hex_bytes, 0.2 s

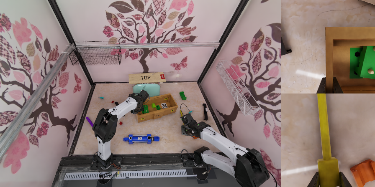R 339 843 325, 14 93 34, 99 -11 -11, 29. L -43 790 478, -10 94 32, 96 0 28, 8. Camera 888, -1 77 64, 100 1 0

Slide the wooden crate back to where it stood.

84F7F988878A7F77DACAF800800800800800800FFF
